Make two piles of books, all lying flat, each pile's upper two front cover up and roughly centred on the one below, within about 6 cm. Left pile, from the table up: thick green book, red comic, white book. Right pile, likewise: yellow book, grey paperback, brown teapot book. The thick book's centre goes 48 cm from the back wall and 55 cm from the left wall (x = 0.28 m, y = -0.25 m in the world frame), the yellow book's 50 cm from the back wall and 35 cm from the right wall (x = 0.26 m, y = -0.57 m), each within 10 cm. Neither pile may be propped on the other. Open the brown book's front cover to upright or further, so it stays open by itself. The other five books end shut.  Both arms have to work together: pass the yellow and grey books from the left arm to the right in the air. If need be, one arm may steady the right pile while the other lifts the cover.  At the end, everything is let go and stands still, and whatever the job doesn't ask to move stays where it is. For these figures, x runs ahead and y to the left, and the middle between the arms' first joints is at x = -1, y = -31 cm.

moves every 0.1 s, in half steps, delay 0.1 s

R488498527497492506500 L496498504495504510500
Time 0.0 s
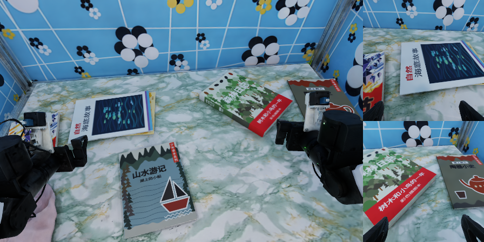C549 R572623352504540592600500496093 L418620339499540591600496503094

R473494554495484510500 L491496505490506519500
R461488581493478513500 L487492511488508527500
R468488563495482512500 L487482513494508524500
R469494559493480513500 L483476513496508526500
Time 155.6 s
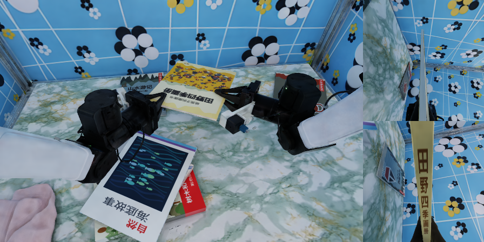C549 R517603363412506548504402519007 L483602359556514581505401513006

R502492496491500505495 L502492502
R502492496491500505495 L502494502
R502492496491500505495 L500494502
R502492496491500505495 L500494502
R502492496491500505495 L502494502
R502492496491500505495 L502494502
R502492496491500505495 L502494502
R502494496491500505495 L500494502
R502496496491500505495 L500496502504500502540
R502498498491498505495 L500498504504500502540
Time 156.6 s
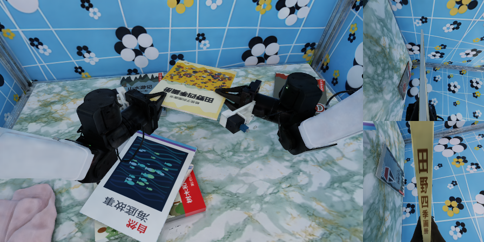C549 R517603363412507548506403525006 L483600359557511582504401510018

R502492498 L500512502498500504540
R500480502520498496495 L500536500489500507540
R500476502529498493495 L500542500485500509540
R500472502533498493495 L498552498483500509522
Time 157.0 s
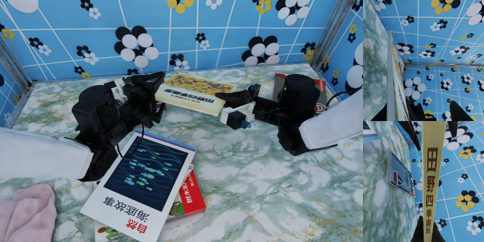C549 R517606362412510547510408538006 L483594360557504582502400503079

R500468502537498493495 L498556498481500510506
R500466502539498493495 L498560498479500510500
R500466502539498491495 L498564498477500510500
R500464502539498491495 L498564498477500510500
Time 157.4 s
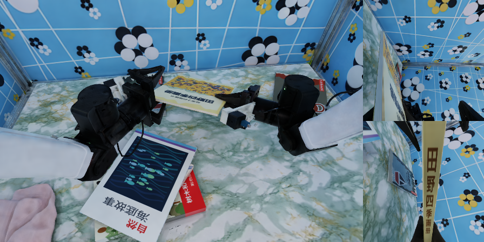C549 R517607362412511547510409540006 L483593360557502582501400502092

R500466502539498491495 L500564498477500510500
R500464504541498492495 L500564498477500510500
R500462504541498492495 L498566498477500510500
R520466482539508487495 L489564485477498510500
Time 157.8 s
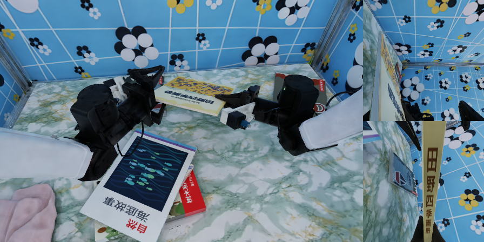C549 R517607362412511547510409541006 L483593360557502582501400501092

R542468462538516481495 L480562472477498510500
R557470445538524475495 L472562459477498510500
R565474448539526471495 L464558455479498510500
R570482454535528467495 L460558456479496510500
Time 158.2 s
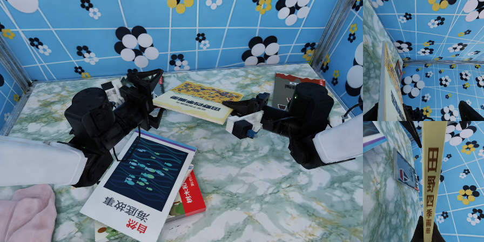C549 R523605352417515554509409540006 L482592354559503581502400502093

R572490456531530465495 L458562458479496510500
R572494456529530464495 L466562473479496510500
R572494456529530464495 L477568486477496510500
R570490458529528462495 L488578495475498510500
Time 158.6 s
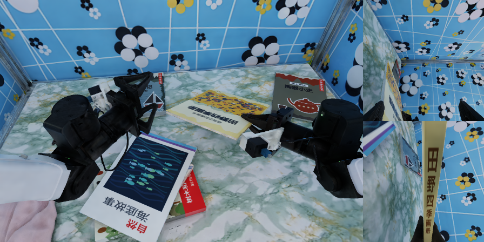C549 R533607343428524565507409540006 L478589350558500582501400500093

R570486458529528462495 L490586495473498512500
R570484458528526460495 L490588495473498512500
R572488456524526460495 L490590495471498511500
R572494454520526460495 L490590495471498511500
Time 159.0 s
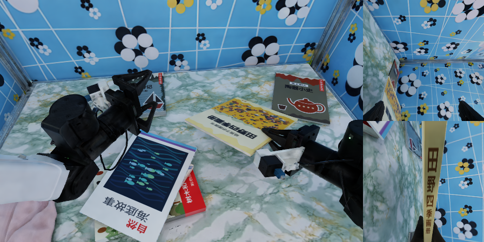C549 R544607333442529576505408539006 L478588350558499582500400498093

R573500452516526459495 L490592495471498511500
R571506450512526457495 L490590495471498511500
R571510450508526457495 L490592495471498511500
R571514448504524456495 L490592497471498511500
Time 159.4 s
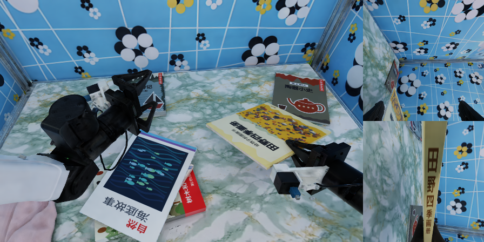C549 R554606323458531585503407535006 L478588350558499582500400498093

R567520452500522458495 L490592497471498511500
R552520462499516462495 L490592497469498511500
R528528478491504463495 L490594497469498513500
R513524493489496465495 L490594497469498513500
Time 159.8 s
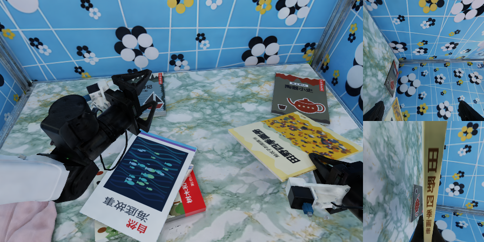C549 R564608315474536590500407537006 L478588350558498581500400498093

R508514505491492465495 L490594497469498513500
R505496512497490466495 L490594497469498513500
R502478518505488466495 L490594497469498513500
R500480518503486468495 L492590497471498511500
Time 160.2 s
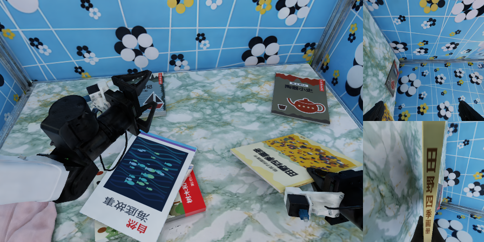C549 R565617313477551583496415552006 L477589349558499582501400499093

R503486516505488470495 L494578497473498510500
R503492514506488472495 L498562500479498508500
R501498510508488477495 L498550502483498507500
R501498510508488479495 L498546502483498507500
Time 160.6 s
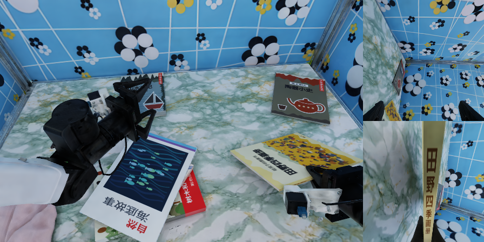C549 R565617314478554581492416554006 L477594349557505582503400504093

R501504510508488479495 L498546502483498507500
R501510510508488479495 L498546502483498507500
R501510510508488479495 L498544502486498505500
R501506508506490478495 L498542502486498505500
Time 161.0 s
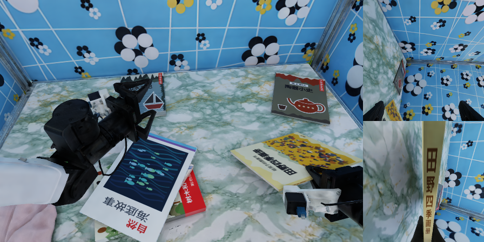C549 R565617314479553582492415553006 L476594349557506582503400505093

R501504506504490480495 L498538500488500505500
R501504506504490480495 L498532500490500505500
R499504506504488480495 L498530500490500503500
R499504506504488480495 L498530500490500503500
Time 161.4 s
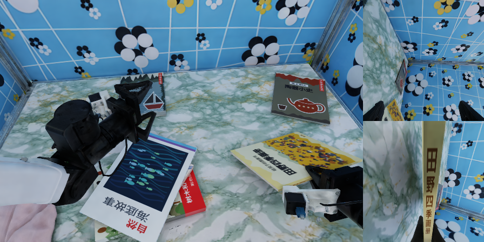C549 R565617314479553582491415552006 L476596349557508582504400506093

R499504506504488480495 L498530500490500503500
R499504506504488480495 L500530500490500503500
R501504506504490480495 L500530500490500503500
R502502504504490482495 L500530500490500503500
R500502502504490482495 L500530500490500503500
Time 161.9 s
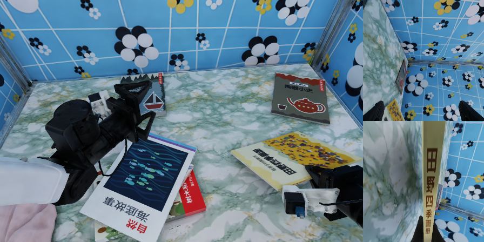C549 R565617315479553582490415552006 L476596349557508582504400506093

R500502502503490484495 L500530500490500503500
R500502502504490482495 L500526500492500503500
R500502502504490482495 L500518500494500501500
R502502502504490482495 L500508498
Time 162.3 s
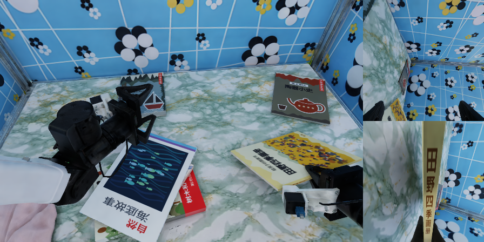C549 R565617315479553582490415552006 L476599349557511581505401510093

R500502502503490484495
R500502502503490484495
R500502502503490484495
R500502502503490484495
R500502502503490484495
R500502502503490484495
R500502502503490484495
R498502502503490484495
